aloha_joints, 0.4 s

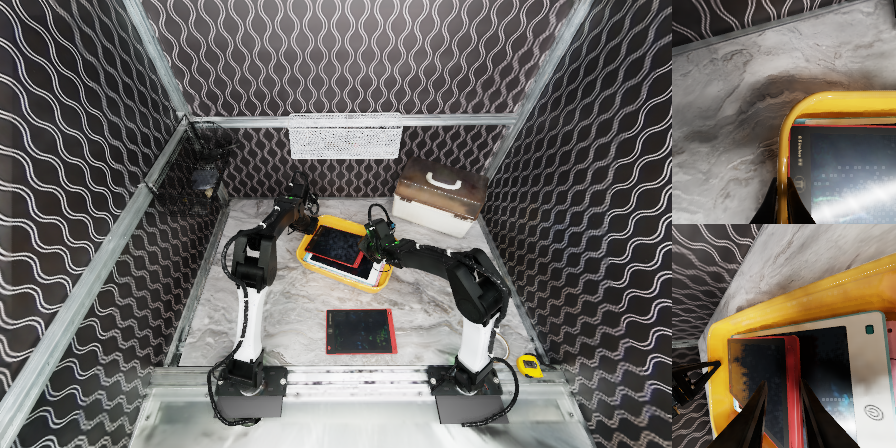R joints 34 110 71 -8 6 66, 427 -43 81, 61 28 -74, -37 -73 -58, 36. L joints -13 132 111 -48 9 8, 514 164 66, 31 -22 -93, -40 -91 8, 9. Camera -133 59 897, 63 0 -77, 0 -100 -1
[-0.229, 2.305, 1.939, -0.836, 0.154, 0.148, 0.09, 0.585, 1.923, 1.232, -0.139, 0.110, 1.151, 0.38]

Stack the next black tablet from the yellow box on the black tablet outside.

[-0.218, 2.350, 2.017, -0.929, 0.274, 0.194, 0.00, 0.510, 1.867, 1.063, 0.268, -0.237, 1.243, 0.37]
